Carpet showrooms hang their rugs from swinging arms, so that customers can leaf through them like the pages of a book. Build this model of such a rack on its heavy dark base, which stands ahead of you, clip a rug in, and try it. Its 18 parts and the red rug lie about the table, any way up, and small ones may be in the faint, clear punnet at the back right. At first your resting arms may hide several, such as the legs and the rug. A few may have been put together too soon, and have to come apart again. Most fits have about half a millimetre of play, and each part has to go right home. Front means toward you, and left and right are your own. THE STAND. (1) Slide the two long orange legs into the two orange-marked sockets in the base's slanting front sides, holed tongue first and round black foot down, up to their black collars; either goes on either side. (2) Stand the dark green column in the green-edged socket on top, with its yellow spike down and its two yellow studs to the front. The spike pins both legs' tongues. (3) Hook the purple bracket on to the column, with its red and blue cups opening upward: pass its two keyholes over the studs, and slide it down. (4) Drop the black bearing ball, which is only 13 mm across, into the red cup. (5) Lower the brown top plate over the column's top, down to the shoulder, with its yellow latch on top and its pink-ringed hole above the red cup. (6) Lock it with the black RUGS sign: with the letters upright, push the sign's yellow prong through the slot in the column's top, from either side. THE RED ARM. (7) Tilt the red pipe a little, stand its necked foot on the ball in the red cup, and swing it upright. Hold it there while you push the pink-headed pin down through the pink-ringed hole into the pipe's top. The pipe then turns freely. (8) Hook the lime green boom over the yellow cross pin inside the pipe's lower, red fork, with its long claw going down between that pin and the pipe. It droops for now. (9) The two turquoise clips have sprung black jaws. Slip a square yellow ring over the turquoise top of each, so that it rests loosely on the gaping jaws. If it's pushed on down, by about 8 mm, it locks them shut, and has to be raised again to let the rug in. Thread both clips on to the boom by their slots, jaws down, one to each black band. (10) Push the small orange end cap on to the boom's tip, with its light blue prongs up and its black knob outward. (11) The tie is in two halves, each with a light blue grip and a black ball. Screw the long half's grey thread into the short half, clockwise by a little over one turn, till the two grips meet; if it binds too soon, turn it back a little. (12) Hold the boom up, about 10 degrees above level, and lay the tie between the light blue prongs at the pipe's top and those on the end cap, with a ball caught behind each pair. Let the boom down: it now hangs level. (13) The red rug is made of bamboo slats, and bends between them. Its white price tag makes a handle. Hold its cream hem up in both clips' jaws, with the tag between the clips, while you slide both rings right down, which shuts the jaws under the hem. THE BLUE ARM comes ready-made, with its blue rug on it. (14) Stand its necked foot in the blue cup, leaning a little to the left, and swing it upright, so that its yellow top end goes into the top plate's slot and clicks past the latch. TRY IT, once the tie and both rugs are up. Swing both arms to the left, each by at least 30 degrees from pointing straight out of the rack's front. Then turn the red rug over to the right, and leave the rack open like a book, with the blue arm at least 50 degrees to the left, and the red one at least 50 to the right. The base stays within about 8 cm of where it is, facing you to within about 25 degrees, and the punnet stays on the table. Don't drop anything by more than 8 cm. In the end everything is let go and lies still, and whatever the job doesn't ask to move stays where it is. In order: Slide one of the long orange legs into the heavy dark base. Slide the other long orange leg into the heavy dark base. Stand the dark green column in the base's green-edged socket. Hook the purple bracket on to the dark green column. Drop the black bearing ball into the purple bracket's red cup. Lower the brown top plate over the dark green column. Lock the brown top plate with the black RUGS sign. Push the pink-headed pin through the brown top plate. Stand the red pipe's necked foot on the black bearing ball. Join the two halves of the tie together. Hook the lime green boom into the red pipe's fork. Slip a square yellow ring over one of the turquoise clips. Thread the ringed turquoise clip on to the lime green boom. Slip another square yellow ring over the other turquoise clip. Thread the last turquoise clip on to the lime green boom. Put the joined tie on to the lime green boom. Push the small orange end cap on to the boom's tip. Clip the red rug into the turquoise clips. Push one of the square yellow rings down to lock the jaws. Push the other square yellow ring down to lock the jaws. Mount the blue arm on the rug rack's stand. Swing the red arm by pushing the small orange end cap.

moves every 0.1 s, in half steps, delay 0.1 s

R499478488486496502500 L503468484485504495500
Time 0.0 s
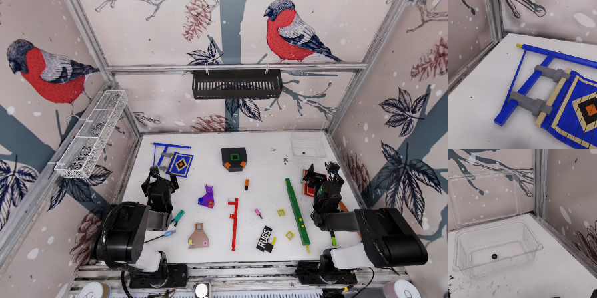C549 R604678375536511593593503463091 L424689373462526589592504538090

R497458477472492505500 L505436469470508493500
R494436469462490507500 L510410458460512491500
R491448465450486508500 L510426449446514489500
R487504461431484508500 L512492435424516488500
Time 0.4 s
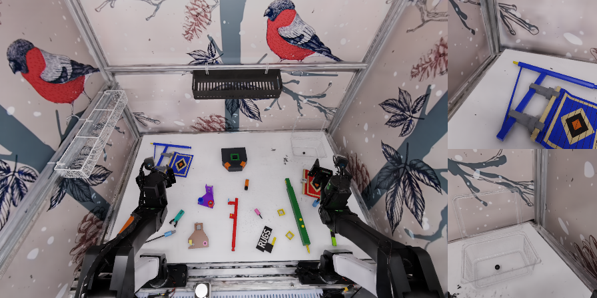C549 R604663372534513593594504465091 L425670371466527590594503534090

R487538455420484508500 L514532425412516487500
R484544447422482509500 L516538420414516486500
R486532443428482509500 L518522416421518486500
R486520439434482510500 L517514418427518487500
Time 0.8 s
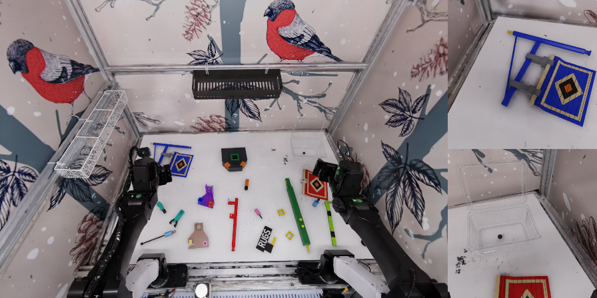C549 R603660368526541587596497472091 L426664364475555579596506526090

R483514440439482510500 L519512419430518486500
R481518441439482508500 L519512419431518487489
R481520439439482508500 L520506417433518488489
R484518438439482508490 L518500416436518487484
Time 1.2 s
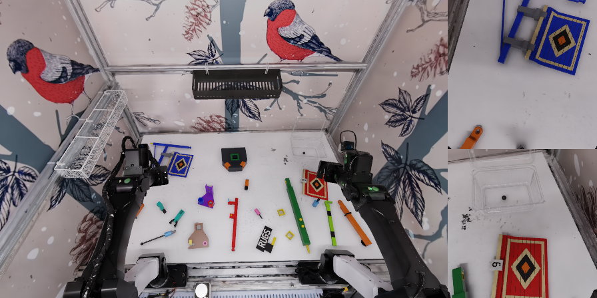C549 R602659362519564575598495480091 L428662356484578561598507517083

R485514436441482509490 L518496416436518487489
R485510436444482508488 L518494416439518485484
R482510437448482507493 L519494419440518486490
R485508445459486508500 L517498429452514489495
